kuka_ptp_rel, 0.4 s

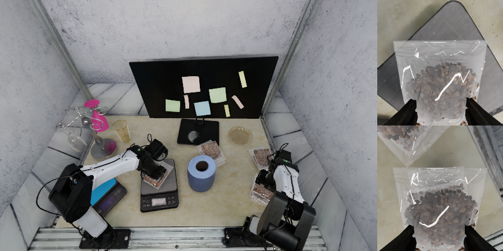R joints -29 74 45 -52 1 5, 198 -421 67, 13 -10 -99, -57 -82 0, 59. L joints -37 94 63 -48 -1 -7, 267 110 70, 17 -10 -98, -50 -86 0, 57. Camera -132 -55 882, 66 0 -75, -1 -100 -1

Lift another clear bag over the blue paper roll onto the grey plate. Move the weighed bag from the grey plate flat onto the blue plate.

R: PTP_REL {A1 6.29, A2 -2.93, A3 13.95, A4 -19.91, A5 0.49, A6 3.82}
R: GRIP(18.9)
L: PTP_REL {A1 4.12, A2 -5.21, A3 -1.13, A4 -5.47, A5 -0.35, A6 -4.53}
L: GRIP(16.5)
